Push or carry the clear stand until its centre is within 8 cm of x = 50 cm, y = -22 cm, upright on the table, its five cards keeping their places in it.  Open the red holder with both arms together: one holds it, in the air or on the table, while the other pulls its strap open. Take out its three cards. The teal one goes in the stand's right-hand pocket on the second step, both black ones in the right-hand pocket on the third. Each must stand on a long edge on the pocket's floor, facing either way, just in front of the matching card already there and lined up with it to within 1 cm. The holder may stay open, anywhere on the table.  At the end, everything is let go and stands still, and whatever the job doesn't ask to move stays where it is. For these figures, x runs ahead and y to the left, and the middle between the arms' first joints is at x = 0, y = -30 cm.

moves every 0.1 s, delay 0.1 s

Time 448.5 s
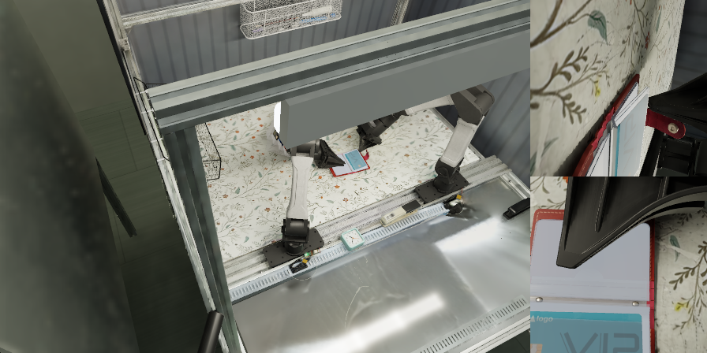C553 R593786501438576481468498595000 L577783484594532513530406516008

R501504498 L499514497497498505500
R501502498 L499514497497498505500
R501502498 L499514497497498505500
R501502498 L499514497497498505500
R501502498 L499514497497498505500
R501502498 L499514497497498505500
R501502498 L499514497497498505500
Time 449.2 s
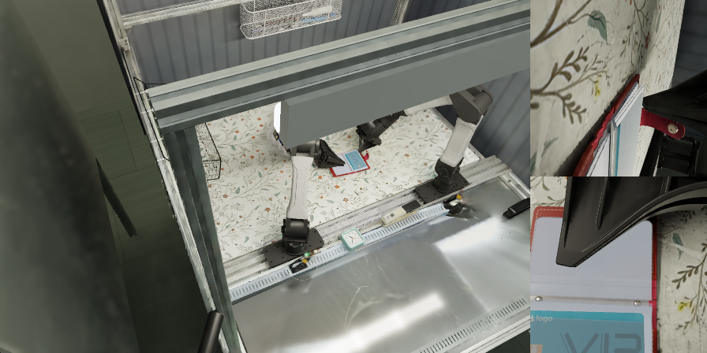C553 R593787501439576480468499595000 L577783484594532513530406516008

R502501498 L499514497497498505500
R502501498 L499514497497498505500
R502501499 L499514497497498505500
R502501499 L499514497497498505500
R502501499 L499514497497498505500
R502501499 L499514497497498505500
R500501496499499499500 L499514497497498505500
R498501493499497499500 L499514497497498505500
R498501493 L499514497497498505500
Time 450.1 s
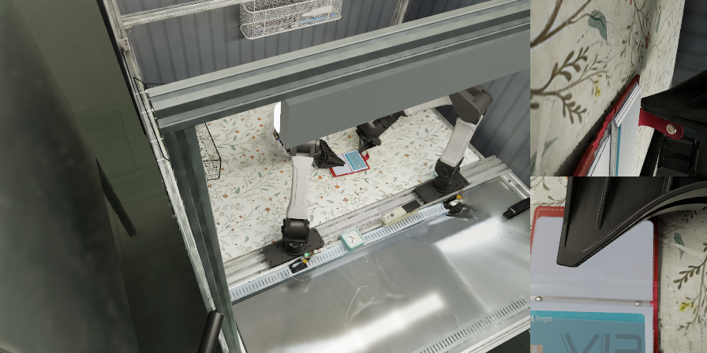C553 R593787501439576480467499595000 L577783484594532513530406516008

R497500492499497499500 L499514497497498505500
R496501489499496499500 L499514497497498505500
R496500489499496499500 L499514497497498505500
R495501487498495499500 L499514497497498505500
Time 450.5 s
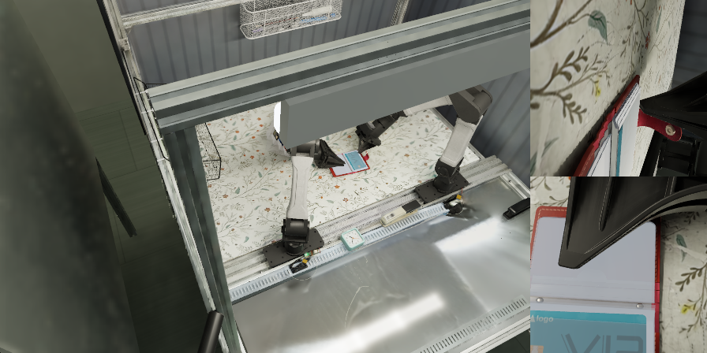C553 R593787500439577480467498594000 L577783484594532513530406516008

R494501484498494500500 L499514497497498505500
R494501483497494500500 L499514497497498505500
R494501484497494500500 L499514497497498505500
R494501484496495501500 L499514497497498505500
